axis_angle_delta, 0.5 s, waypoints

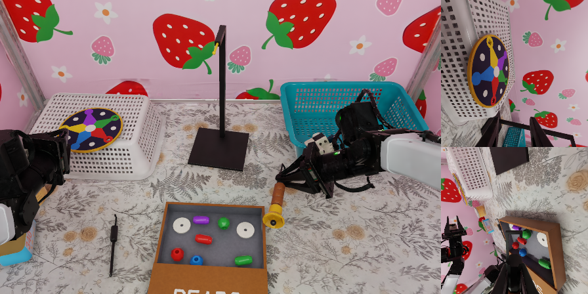R 335 -129 137, 18 79 -59, -29 -53 -80, 14. L 395 335 191, 96 -5 -28, 28 -11 96, 34. Camera -119 0 714, 69 1 -73, 1 -100 0

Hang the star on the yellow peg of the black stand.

right position: 0.0 0.0 0.0; rotation: -0.06 1.00 0.05 0.1; gripper: 0.0
left position: -0.5 0.1 -5.7; rotation: -0.87 -0.33 0.36 6.0; gripper: 3.4
